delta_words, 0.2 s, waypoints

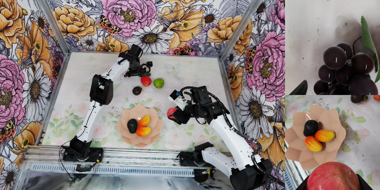R 171 789 366, -59 77 25, 60 21 77, 61. L -14 930 756, 21 88 42, 10 41 -91, 69. Camera 982, 2 86 51, 100 -2 0

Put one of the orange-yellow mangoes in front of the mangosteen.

R close 23 L left 6 up 39 near 18 ccw 1 open 1
